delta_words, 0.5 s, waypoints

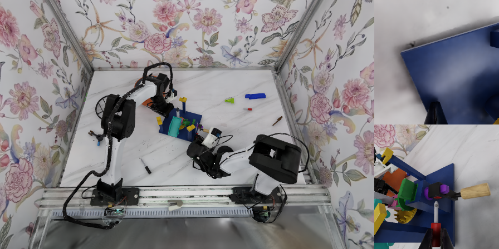R 51 836 414, -17 41 90, 75 65 -16, 10. L -104 880 561, 21 98 -4, 82 -20 -54, 0. Camera 903, 0 87 50, 100 0 0

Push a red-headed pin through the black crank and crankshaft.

R right 3 down 2 away 2 cw 1 close 10 L left 1 down 30 away 1 tipnear 1 tipleft 1
